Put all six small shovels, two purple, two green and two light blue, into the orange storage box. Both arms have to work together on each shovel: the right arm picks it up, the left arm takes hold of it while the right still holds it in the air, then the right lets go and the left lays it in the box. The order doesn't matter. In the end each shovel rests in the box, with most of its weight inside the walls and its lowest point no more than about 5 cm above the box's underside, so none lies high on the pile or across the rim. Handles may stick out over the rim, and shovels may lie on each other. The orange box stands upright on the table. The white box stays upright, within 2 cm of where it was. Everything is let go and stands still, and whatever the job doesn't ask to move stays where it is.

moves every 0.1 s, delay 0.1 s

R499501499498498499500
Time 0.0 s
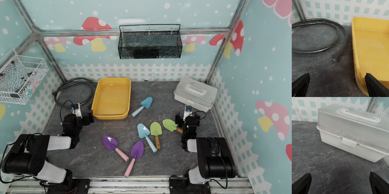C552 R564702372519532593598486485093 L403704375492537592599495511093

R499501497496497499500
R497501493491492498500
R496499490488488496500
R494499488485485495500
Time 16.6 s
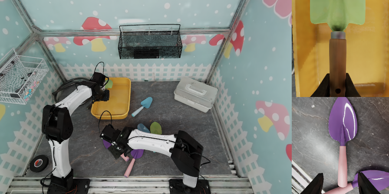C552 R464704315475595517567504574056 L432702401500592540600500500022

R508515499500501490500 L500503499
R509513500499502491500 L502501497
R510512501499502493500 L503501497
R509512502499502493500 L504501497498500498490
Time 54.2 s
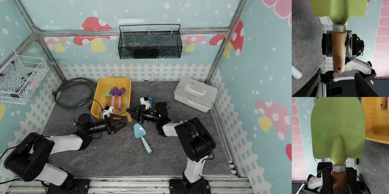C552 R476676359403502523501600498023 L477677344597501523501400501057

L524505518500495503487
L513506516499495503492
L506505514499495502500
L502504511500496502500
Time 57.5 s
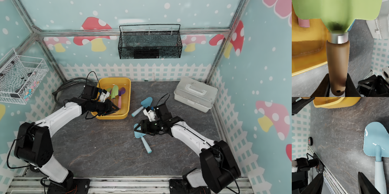C552 R492694336428568510569569522056 L456692371561575527577437501022

R523515485509497471500 L472520504492502524490
R523514486509497471500 L472520504492501524490
R524513487509497471500 L471519505493501525490
R524512487510497472500 L471519505493500525490
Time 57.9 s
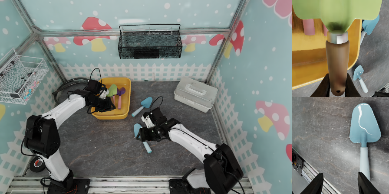C552 R496700328448585510583546532056 L448696377539588525591459501022

R524511489510498473500 L472518504493500524490
R523508492510499475500 L476516502493500521490
R521506496508501479500 L480513498493499517490
R519504498507501482500 L484510496494499514490
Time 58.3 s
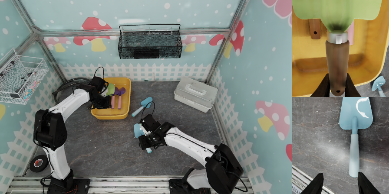C552 R500704322469594514588523541056 L441701382518596523598482501022

R516502500506502485500 L487508495494499511490
R514501500505502487500 L491507495495499509490
R512501501505503489500 L493507495495499507490
R511502501504503490500 L495507494495499507490
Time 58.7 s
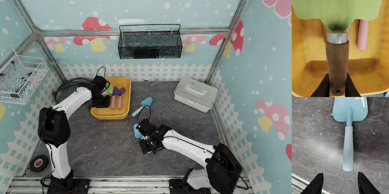C552 R502706320480596517589510545056 L436702384506597523600494501022

R509501503503504492500 L498505493495499504490
R510501502503504492500 L498505494495499504490
R510501501503504492500 L497505494495499504490
R508500502503504493500 L498505494495499503490
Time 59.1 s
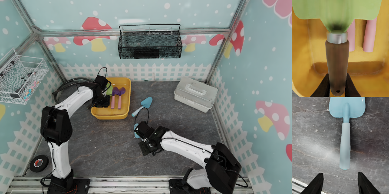C552 R503707318486597520588504547056 L434703386500597522600500500022

R508500503502505495500 L500504491495498502490
R507499505501505496500 L502503489495498500490
R506498505501505497500 L503502489496498499490
R506498504501505497500 L504502490496498498490
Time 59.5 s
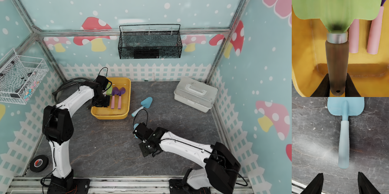C552 R504707318488597520588501547056 L434704386497598522600503500022

R505498504501505498500 L504502490496498498490
R504498504501504498500 L504502491496498498490
R502498503 L503502493497498498490
R502499502 L503501495498499498490
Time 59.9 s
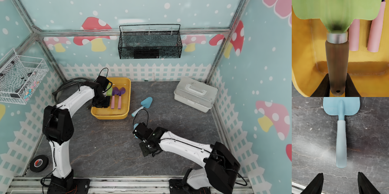C552 R505707319491597521590499544056 L434704384496598519600504501022

L502501497
L501501498
hold
hold
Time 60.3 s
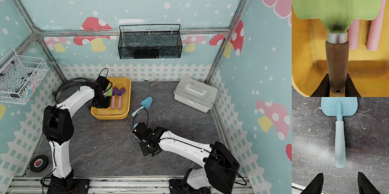C552 R505707319492597522590498543056 L434704384497598518600502501022

R499505502 L500506499
R498510503500499501500 L500512499
R497520506 L501522500500500499490
R496529507501498502500 L502527503
R496535508 L503531505
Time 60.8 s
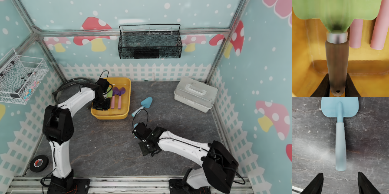C552 R505711320492597522591498542056 L434710382497599516600503501022

R494536509501497502500 L503533507
R491529510501497503484 L502531507
R491523509501497504484 L502527507
R493514505501498504491 L502517507
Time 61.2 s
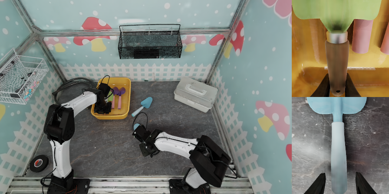C552 R504720322493597522590497543041 L434719382498599516600502501022

R495508502501498503500 L502508508
R497505500500498502500 L502505506
R499505499 L501505504
R500505498499498501460 L501506503500500500516
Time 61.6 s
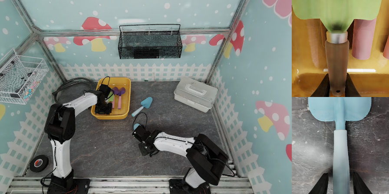C552 R503721323491597523590499543040 L435720383498598518600501501022

R501504497499498501460 L500506502500500500516
R501504497499498500477 L500505502500500500515
R502503497499498500477 L500504500
R503497497498498499477 L499497498
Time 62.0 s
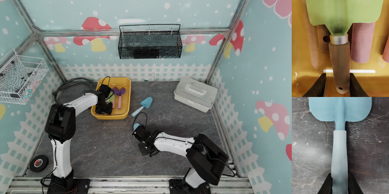C552 R502721324490597524590499543024 L435721384499598519600501501037

R503492496 L499490497
R502480497498499501490 L500474495499500499500
R500468499499500503490 L501459493500500498500
R494462504499501511490 L507451491502501491500
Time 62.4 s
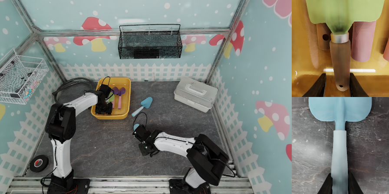C552 R503719322490597521590500544024 L435719383499599517600501501037

R488460510500502518490 L512448487505501485500
R484463513499503523490 L516451484506501478520
R480466513499502526490 L519459481506501475520
R475465514500502529490 L520465483506501472511
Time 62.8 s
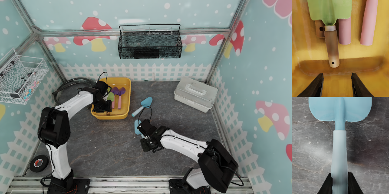C552 R503711326476595520591515539024 L439707378515597520599485500056

R472464515501501531490 L522467486507501471500
R472464515501501532490 L524464489509501470500
R473465515501502532490 L526461490510502469500
R473464514501502532490 L526459491511502468500
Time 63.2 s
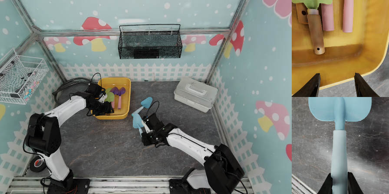C552 R498704330453586520585538535024 L445703372538589523592461500057

R472462515501502533490 L526458491511502468500
R472459516502502534490 L526457491511502468500
R472457517502502535490 L526456492512502468500
R472455517503502535490 L525455492512502468500
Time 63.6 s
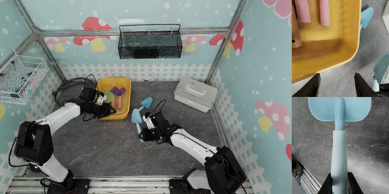C552 R493699334433572521574561529024 L451697367561574527577437497057

R472452517503502535490 L524454492513502468500
R473451517504502535490 L524452492513502468500
R474450518504502535490 L524450492513502467500
R476451518504502535490 L524449491514503467500
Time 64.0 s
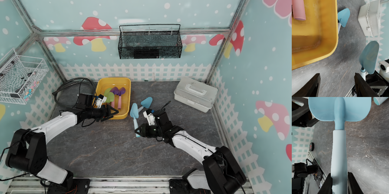C552 R487691338417550525556579524024 L457691363578553532557418495057

R477452519504502535490 L524447490515503467500
R478450518504503535490 L525446489515503468500
R479446518505503535490 L524443488516503468500
R481445516506503533490 L521442489517503470500
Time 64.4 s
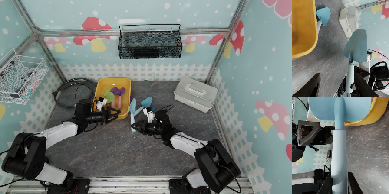C552 R482686344408528529534592518024 L464686359589528534533406492057

R483445513508502532490 L518444490517502472500
R488451509508501527490 L513452492515502477500
R491456504508501522490 L508461492512502481500
R494461500508500517490 L503468494510501486500
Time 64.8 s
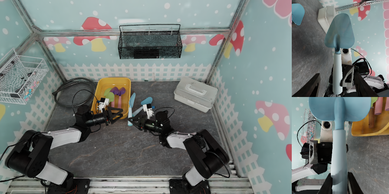C552 R479679348406508532514598517024 L470677357594505534511402485057

R495466499508500514490 L501473495509500490500
R496474499506500511490 L501478496508500493500
R496479498505500508490 L500483496507499495500
R497481498505500507490 L499488497506499496500
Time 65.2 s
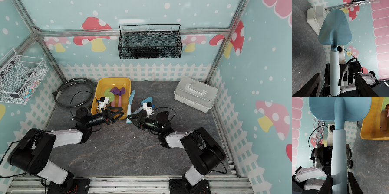C552 R478675349406500533506598518024 L470672356594497533504402480057

R497482498506500506490 L499491498505499497500
R498484498506500505490 L499492499504499498500
R497485498505500504490 L499492500504499498500
R498487498505500504490 L499493499504499499500
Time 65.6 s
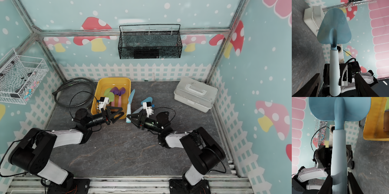C552 R478673349406497533504598520024 L470672355594495533502402479057

R499490499504500503490 L499494499503499499500
R500493500503500502490 L499497499
R500497500 L499497499
L500497500
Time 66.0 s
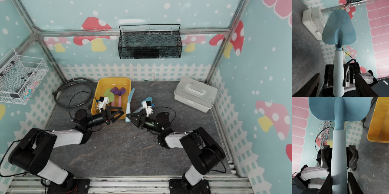C552 R477671348406493533501597524024 L470671355594493534501403477057

L500498500
L500498500
L500498500
L500498500
L500498500
L500498500
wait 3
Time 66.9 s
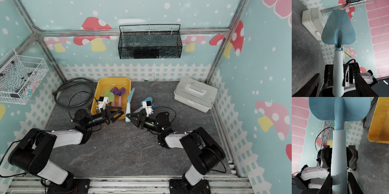C552 R477671348406493533501597524024 L470670355594493534501403477057

hold
L506499502
L512498503501501501500
L522496507
L528497512500501502500
L527502515498499503487
L524510516496498503487
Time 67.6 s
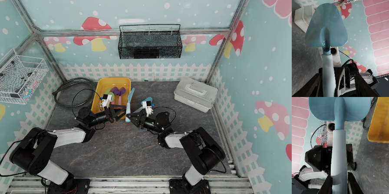C552 R477671348406493533501597524024 L478667356595492531501404473052

L515510512497498502492
L508507508
L503506507
L502506506
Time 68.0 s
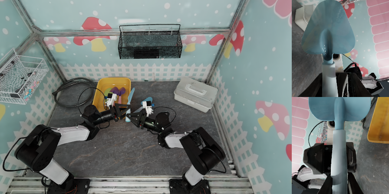C552 R477671348406493533501597523024 L481668358594493532502403474045

L501506505498499501460
L501506505498500501460
R500503500 L501500502500500500476
R500503500 L500499501501501500480
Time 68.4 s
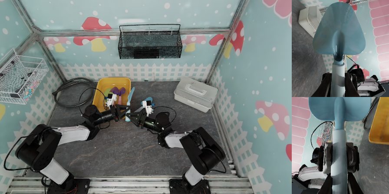C552 R477670349406492533500597525024 L481669359594495534504403477021

R500503500 L500499501501501500480
R500503500 L500499501501501500480
R500503500
R500503499 L500499500
R500503499499499499533
R501503499499499499533
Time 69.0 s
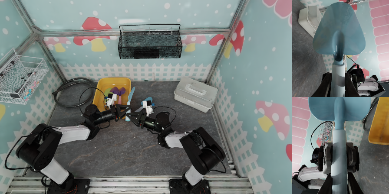C552 R477670349406492533501597524029 L482669359594495533504403477021

R504502498499500499527 L497499498
R508498497 L494501497
R517498496 L488503499500499504490
R524498494501502500500 L481504502500497508490
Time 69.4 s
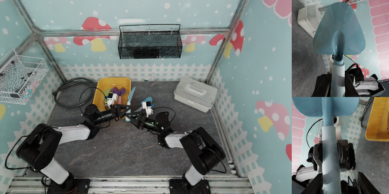C552 R478673347405496532503598520056 L481669359594495533504403475021

R523501502499505495500 L478506508499495514490
R518503509497507491500 L479506511499494519490
R511510516494509486479 L481509514499494523490
R508517523491512482479 L481515515498494525490
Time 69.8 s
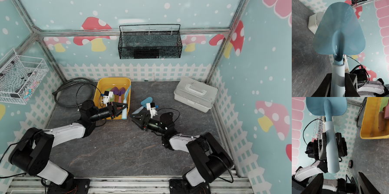C552 R483675348407505535511598516046 L475668363592508538519406473021

R507519528489514480489 L479523516496492527490
R508522529488515478500 L477528516495491528490
R509524528488515478500 L476528516495491529490
R510525528488516477500 L475527516496491529490
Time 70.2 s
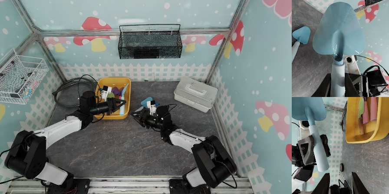C552 R484679356414527544531595502035 L471672370585529543543413475021

R509527526488515477500 L474530516496491529490
R508530526487515476500 L474536516495491530490
R509532525486515475500 L472541516494490530490
R511531525487515475500 L471540517494490530490
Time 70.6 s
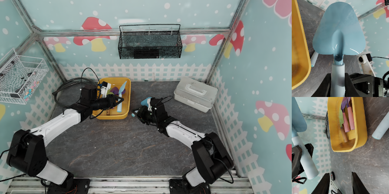C552 R484685364428550549550586485035 L466676376572549549565427478021

R511529524487515476500 L471537516495490530490
R512528524487515476500 L472535517496490529490
R512528523487515476500 L472535516497490529490
R513527523487515476500 L471535515497490529490
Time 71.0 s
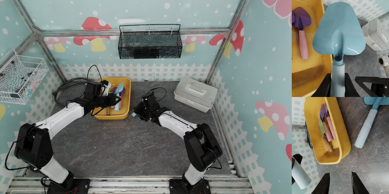C552 R485692372448570548564570468035 L459684384552566554583447485021

R514527521487516475500 L473535514497490529490
R515527520486516475500 L473534514497491529490
R515526518487516476500 L473532514497491528490
R516525515487515478500 L474530512497491525490
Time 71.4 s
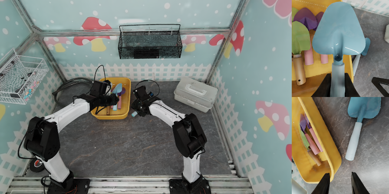C552 R485698380470585543573550453035 L454692390531577556595469491021

R517521510489513481500 L477524507498492521490
R516518507491512483500 L480520504498493518490
R515515505493511485500 L483516503498494516490
R512513505494510487500 L485514504498494514490
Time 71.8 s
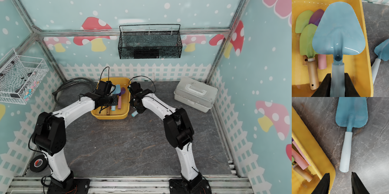C552 R487703384486592536575534443035 L450698393515581557599485495021

R511512504495509489500 L486513502498495512490
R511512504495508490500 L486514500498495511490
R510510502497507491500 L488511498498496509490
R509509503497506492500 L489511498498496508490
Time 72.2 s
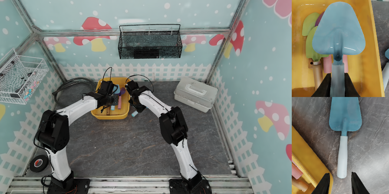C552 R488705386495595532574525438035 L448700395507581558600493497021

R509509503497506492500 L489510499498496508490
R507508505498506492500 L490510499498496508490
R508508503499505493500 L491509498498496507490
R508507501499504494500 L492507496498496506490
